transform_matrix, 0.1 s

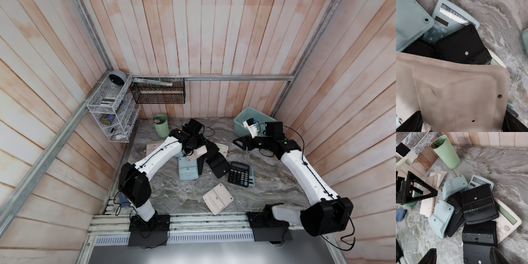R 323 -156 272, 48 71 -51, 56 -70 -45, 51. L 350 56 199, 43 -28 -86, 26 -87 41, 78. Camera -120 66 893, 63 -2 -78, -3 -100 0
right matrix: 0.680 0.557 0.476 0.323 0.072 -0.697 0.713 -0.156 0.729 -0.451 -0.515 0.272; gripper: 0.051
left matrix: 0.866 0.255 0.430 0.350 0.397 -0.874 -0.281 0.056 0.304 0.414 -0.858 0.199; gripper: 0.078

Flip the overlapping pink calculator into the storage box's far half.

right matrix: 0.748 0.616 0.247 0.318 0.136 -0.506 0.852 -0.114 0.650 -0.604 -0.462 0.291; gripper: 0.050
left matrix: 0.749 0.192 0.634 0.369 0.572 -0.669 -0.474 0.002 0.333 0.718 -0.611 0.278; gripper: 0.055
